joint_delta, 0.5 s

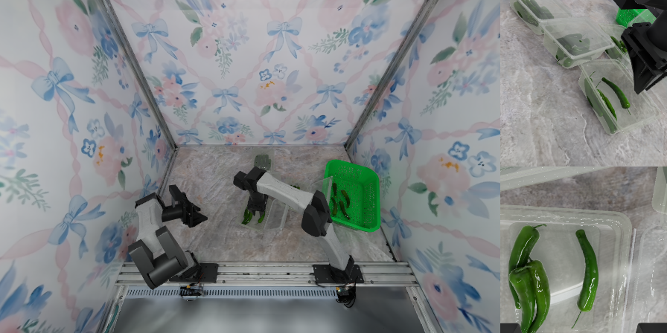R joints 54 130 122 -87 7 71, 221 33 88, 5 -14 -99, -28 -95 12, 27. L joints 35 76 49 -75 65 78, 204 281 128, 45 -79 -41, -70 -60 39, 74. Camera -126 59 886, 62 1 -78, 1 -100 -1

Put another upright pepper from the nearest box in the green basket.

R485519507500479522503
